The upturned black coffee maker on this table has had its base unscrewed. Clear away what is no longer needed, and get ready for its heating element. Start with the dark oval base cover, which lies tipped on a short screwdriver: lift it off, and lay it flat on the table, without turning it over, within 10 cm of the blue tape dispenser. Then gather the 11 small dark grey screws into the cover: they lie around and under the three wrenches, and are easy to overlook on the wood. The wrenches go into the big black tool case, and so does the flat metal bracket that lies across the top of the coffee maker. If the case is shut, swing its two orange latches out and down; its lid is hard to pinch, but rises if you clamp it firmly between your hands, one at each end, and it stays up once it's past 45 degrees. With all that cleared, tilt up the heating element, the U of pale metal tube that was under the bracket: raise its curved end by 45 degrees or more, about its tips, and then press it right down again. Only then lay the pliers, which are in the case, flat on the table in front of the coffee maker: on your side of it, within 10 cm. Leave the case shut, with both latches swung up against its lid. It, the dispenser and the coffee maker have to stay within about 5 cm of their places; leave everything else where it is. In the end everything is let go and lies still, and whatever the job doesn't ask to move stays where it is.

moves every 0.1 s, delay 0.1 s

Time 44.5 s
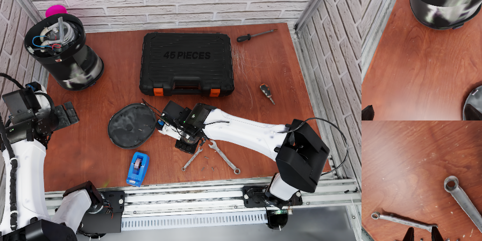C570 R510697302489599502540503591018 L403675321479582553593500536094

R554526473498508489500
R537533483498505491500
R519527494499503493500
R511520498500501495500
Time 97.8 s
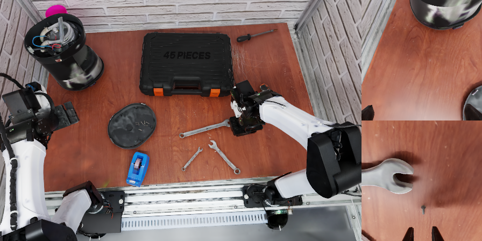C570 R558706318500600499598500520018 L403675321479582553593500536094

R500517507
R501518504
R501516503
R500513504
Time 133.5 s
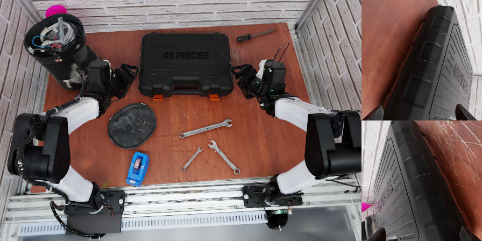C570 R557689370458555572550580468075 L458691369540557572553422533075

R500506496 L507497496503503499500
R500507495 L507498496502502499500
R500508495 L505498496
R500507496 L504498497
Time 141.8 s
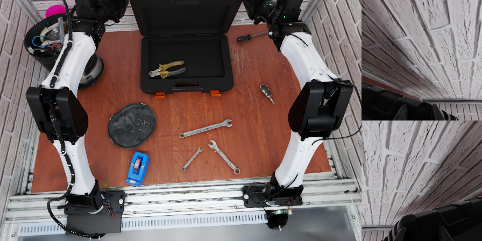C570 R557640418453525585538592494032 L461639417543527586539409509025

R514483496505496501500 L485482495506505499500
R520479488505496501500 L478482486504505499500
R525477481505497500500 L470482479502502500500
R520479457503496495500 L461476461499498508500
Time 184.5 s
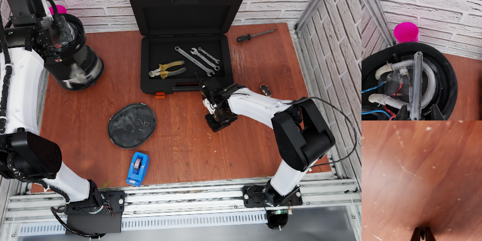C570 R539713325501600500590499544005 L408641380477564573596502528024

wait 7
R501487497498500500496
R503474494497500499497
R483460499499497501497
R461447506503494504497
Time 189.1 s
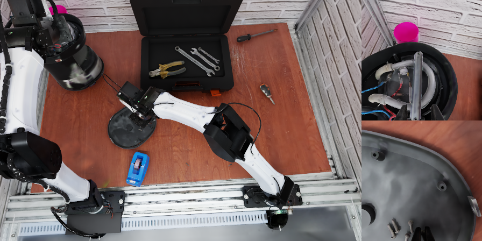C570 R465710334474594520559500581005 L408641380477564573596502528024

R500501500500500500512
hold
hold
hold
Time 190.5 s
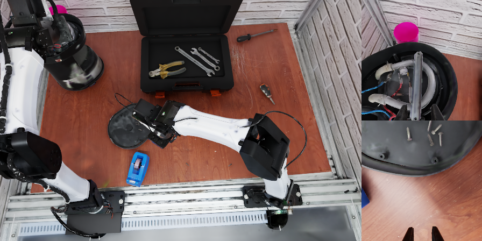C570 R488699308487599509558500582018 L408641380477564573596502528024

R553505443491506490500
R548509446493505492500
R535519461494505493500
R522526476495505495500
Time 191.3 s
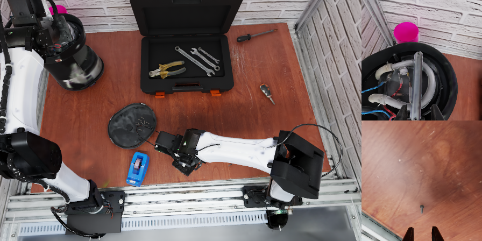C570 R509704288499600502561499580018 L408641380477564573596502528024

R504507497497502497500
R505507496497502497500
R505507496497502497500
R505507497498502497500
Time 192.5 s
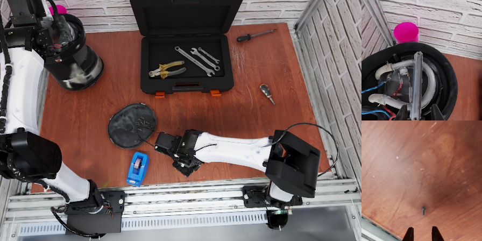C570 R509706287502600500562499578018 L408641380477564573596502528024

hold
R496504503
R494509505501500502500
R494512505
R494512505
R496512504
R498512502
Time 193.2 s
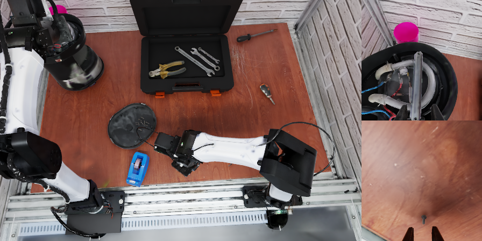C570 R509709288501600500562499578018 L408641380477564573596502528024

R498510502501499501500
R499509502
R499508502
R500507502500499500500
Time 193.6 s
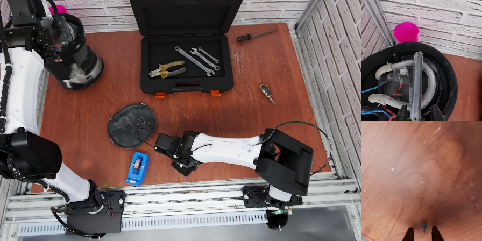C570 R508711288501600500563499578018 L408641380477564573596502528024

R500506502
R500504502
R499502502
R498501502
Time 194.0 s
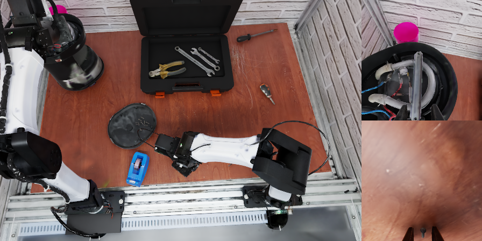C570 R509713288502600500563499578018 L408641380477564573596502528024

R498501501
R498501501
hold
hold
hold
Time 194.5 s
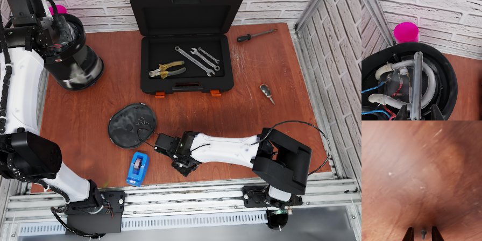C570 R508713288501600500562499579018 L408641380477564573596502528024

hold
hold
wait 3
R501501500500501500481
R501501500500501500481
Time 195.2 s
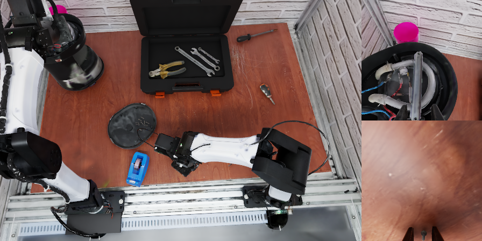C570 R508713288501600500562499579012 L408641380477564573596502528024

R501500500500501500495
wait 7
R503486499500500499497
R505471498499500497497
R486457514502500502497
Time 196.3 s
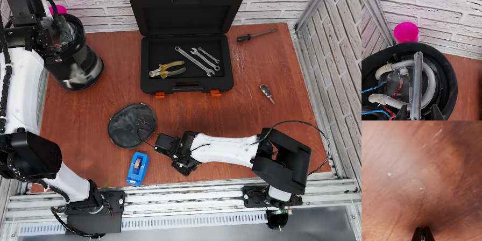C570 R509713288502600500562499579004 L408641380477564573596502528024

R462445533506499509497
R437452553511498517497
R429470561514496518497
R431490561514495515497
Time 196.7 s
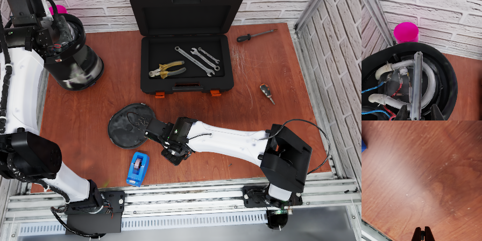C570 R496699298490599505563502578004 L408641380477564573596502528024

R431498563515494514497
R428492565516494516497
R423485569517494518497
R427494565516495516497
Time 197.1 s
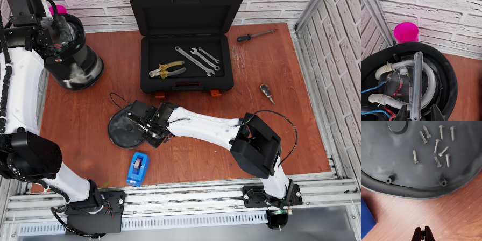C570 R476701315478597514560503580004 L408641380477564573596502528024

R433506559514496514497
R457520537510497508497
R478527519506497503497
R489513509505498502497
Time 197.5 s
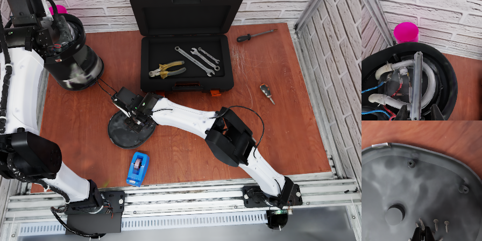C570 R459708329467592521558502581004 L408641380477564573596502528024

R490500508505498503497
R492498506504499502497
R494499505503499501497
R494499504503499501497
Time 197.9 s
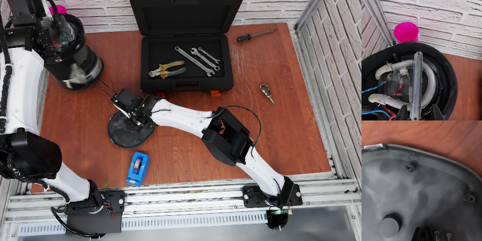C570 R458709330466592522557502582004 L408641380477564573596502528024

R494499504503499501497
R494497504503499501497
R495497504
R496495504
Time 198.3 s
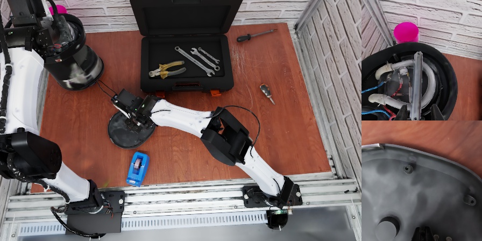C570 R458711331467591523557501582004 L408641380477564573596502528024

R496494503
R497495502
R498497501
R499498500
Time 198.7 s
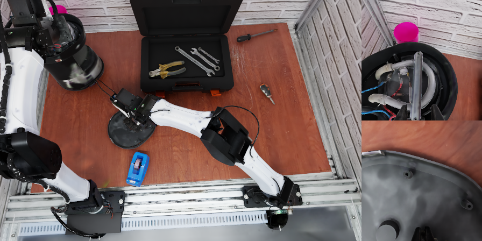C570 R457710332466591524557500582004 L408641380477564573596502528024

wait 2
R500499500500500500516
R500500500500500500516
R500500500500500500512
hold
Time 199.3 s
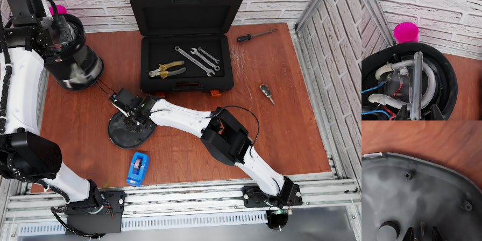C570 R457709332465591524557500582018 L408641380477564573596502528024

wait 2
R503487498
R505474497
R526467486501493496500
R546459475503486494500
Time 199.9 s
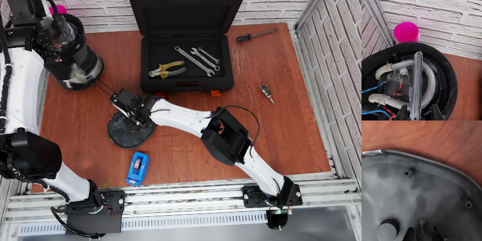C570 R458709331467591523556500583018 L408641380477564573596502528024

R568463463503477489500
R577471458504470487500
R580484456503464485500
R585496454502461482500
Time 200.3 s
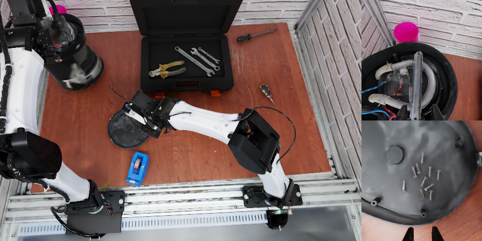C570 R478700321473594520538491592018 L408641380477564573596502528024

R584499453500457482500
R584497451498455482500
R585495450496453483500
R586496449495453484500
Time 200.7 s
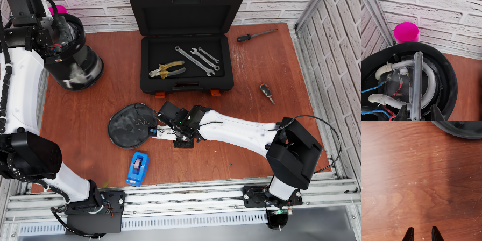C570 R505700309484598514497486599018 L408641380477564573596502528024

R588499447493455485500
R588501446491456486500
R583504448491461488500
R578508450492464491500
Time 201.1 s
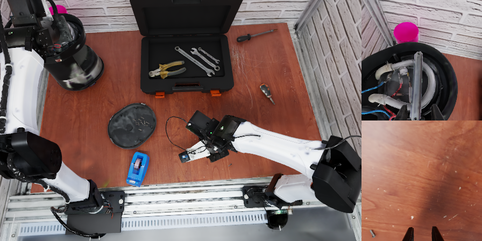C570 R531699297494599508457490590018 L408641380477564573596502528024

R558518460492474493500
R540527469493483495500
R521523479493490496500
R511514485495495498500
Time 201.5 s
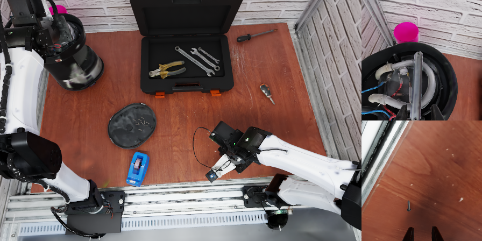C570 R548703289499600504436497577018 L408641380477564573596502528024

R505505490496497500500
R505504490496499500500
R507504488495499499500
R508504488495500499500
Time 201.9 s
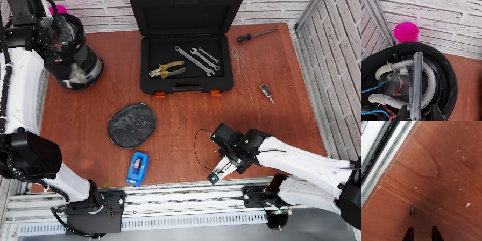C570 R548705288499600504434496575018 L408641380477564573596502528024

R508504488495500499500
R507502491496500499500
R504500494
R502499497
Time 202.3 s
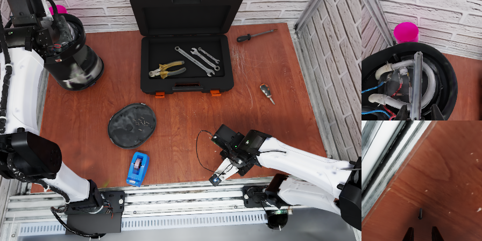C570 R549706286499600500434499575018 L408641380477564573596502528024

R501500498
hold
hold
hold
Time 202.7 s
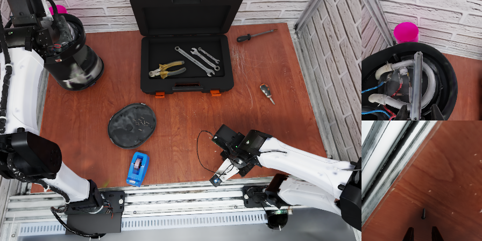C570 R550706286500600499434500575018 L408641380477564573596502528024

R497505501
R495511502502500501500
R494514502
R494515503501500500500
R493512504
R494511504
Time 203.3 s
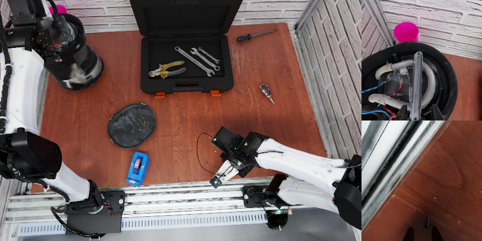C570 R550709285501600498433501575018 L408641380477564573596502528024

R495509503
R496508503
R496507503
R496506502
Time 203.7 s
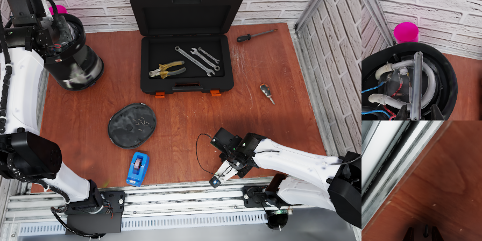C570 R550712285500600499433501574018 L408641380477564573596502528024

R497505502
R496503502
R496503502
R497502502
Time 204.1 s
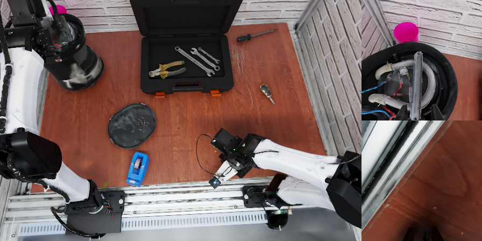C570 R550712285500600499433501574018 L408641380477564573596502528024

R497502502
R497502502
R498501502
R498501502
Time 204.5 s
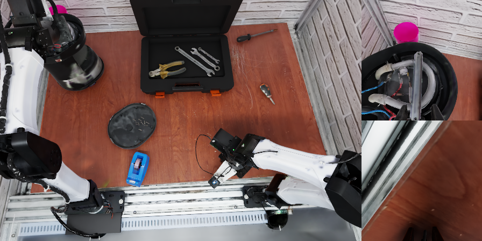C570 R549713285500600499434500575018 L408641380477564573596502528024

R499501502
R499501502
R498501502500500500481
R499501501500500500481
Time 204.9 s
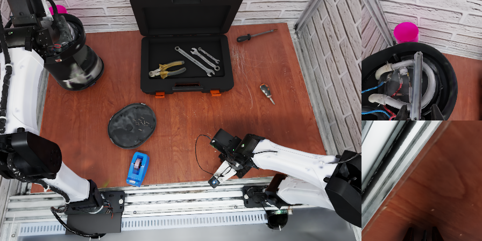C570 R549713285500600500434500575012 L408641380477564573596502528024

R500501500500500499494
R500498500
R501498500
R501498500
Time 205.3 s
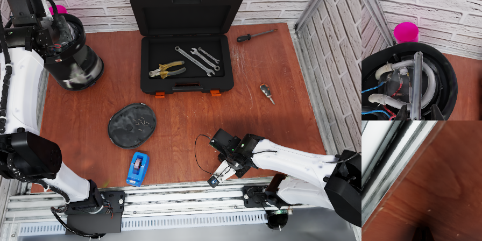C570 R549713286499600500434499575004 L408641380477564573596502528024

R501498499
R501498500
R501498500
R501498500
R500498500
R500498500
R499498501
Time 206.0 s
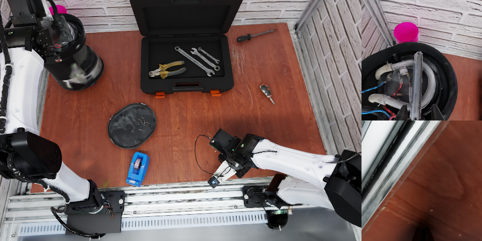C570 R549713285500600500434500575004 L408641380477564573596502528024

R498498502
R498499502
hold
hold
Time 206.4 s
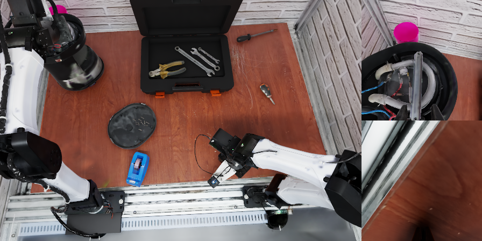C570 R549712285500600500434501575004 L408641380477564573596502528024

hold
R503488498499500499497
R505475495498500498497
R487461507499504501497
R469454517501507505497
R447468529501514508497
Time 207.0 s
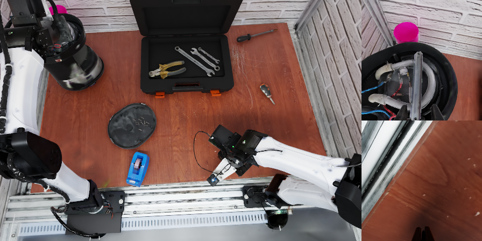C570 R546704287499600501435499576004 L408641380477564573596502528024

R436485534500518510497
R432499535497523511497
R427500538498526514497
R422497541499528517497
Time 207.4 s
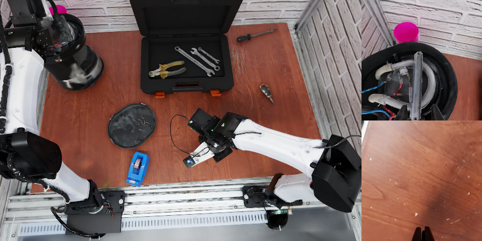C570 R527699298493600502448495585004 L408641380477564573596502528024

R420495542498529519497
R421496541497530519497
R422497541495530519497
R422498540494530518497
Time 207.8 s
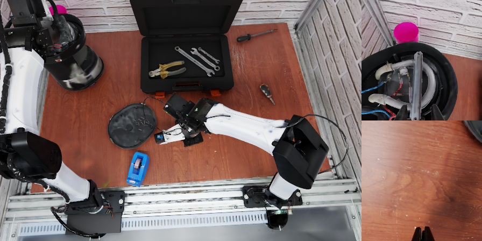C570 R503698311480598505475490596004 L408641380477564573596502528024

R422498540493529517497
R422497540493527517497
R423497540493525516497
R430508537493520514497
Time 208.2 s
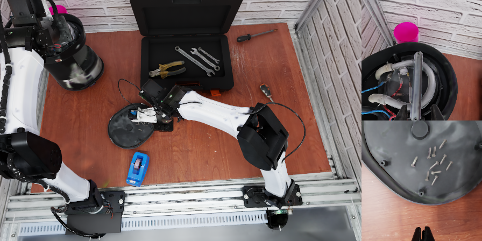C570 R479698325467594508504493600004 L408641380477564573596502528024

R438520533494516512497
R463532517495510507497
R483536505495505503497
R494523499497502502497
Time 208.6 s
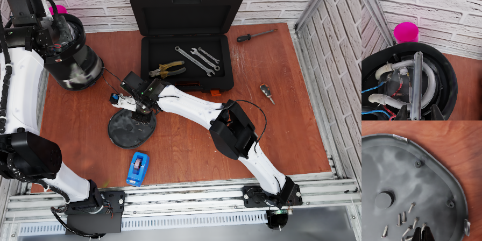C570 R462704334461591510519498598004 L408641380477564573596502528024

R493510501499501504497
R493506501500500504497
R494506501500500503497
R495506501500500503497
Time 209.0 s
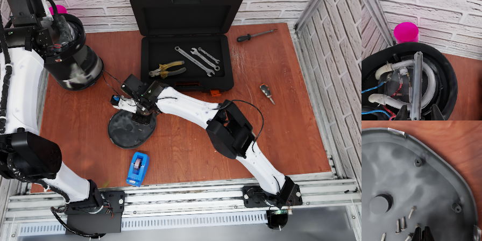C570 R461707334461592509521499598004 L408641380477564573596502528024

R495506500
R496506500
R497504500
R497502501
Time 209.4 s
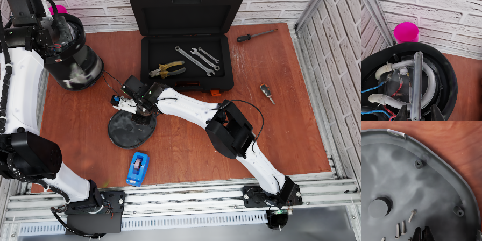C570 R460708334459591509521500598004 L408641380477564573596502528024

R499502500
R500502500
hold
hold
